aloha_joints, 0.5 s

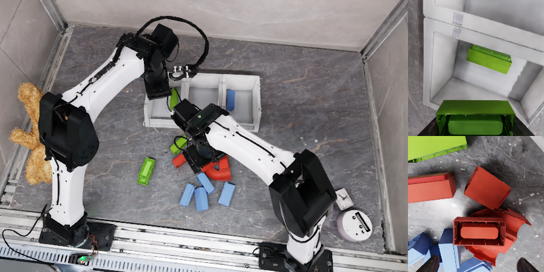R joints 50 112 86 -65 4 11, 243 -39 80, 3 -5 -100, 61 -79 6, 78. L joints -23 125 113 -66 -7 49, 447 137 116, 23 4 -97, -92 -31 -23, 63. Camera -28 -41 878, 39 3 -92, 11 -99 2
[-0.396, 2.179, 1.966, -1.150, -0.125, 0.850, 0.67, 0.869, 1.957, 1.505, -1.137, 0.068, 0.196, 0.83]

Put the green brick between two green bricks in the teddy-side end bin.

[-0.397, 2.189, 1.751, -0.920, -0.128, 0.850, 0.53, 0.852, 2.010, 1.407, -0.980, 0.064, 0.184, 0.85]
